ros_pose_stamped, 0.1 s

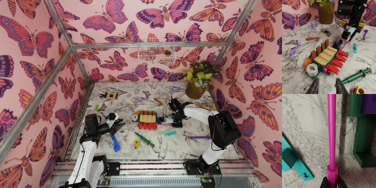R 270 -174 32, 1 4 -100, 100 -8 1, 12. L 225 186 184, 48 -84 -27, -87 -50 0, 28. Camera -120 61 885, 63 1 -78, -1 -100 -2
right_pose: {position: {x: 0.2704, y: -0.1736, z: 0.0320}, orientation: {x: -0.734, y: -0.679, z: -0.020, w: 0.011}}
right_gripper: {position: 0.0116}
left_pose: {position: {x: 0.2246, y: 0.1861, z: 0.1841}, orientation: {x: 0.690, y: -0.400, z: 0.521, w: 0.304}}
left_gripper: {position: 0.0281}

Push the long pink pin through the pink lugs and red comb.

right_pose: {position: {x: 0.2728, y: -0.1626, z: 0.0362}, orientation: {x: -0.734, y: -0.679, z: -0.020, w: 0.012}}
right_gripper: {position: 0.0096}
left_pose: {position: {x: 0.2245, y: 0.1859, z: 0.1842}, orientation: {x: 0.690, y: -0.400, z: 0.521, w: 0.304}}
left_gripper: {position: 0.0269}
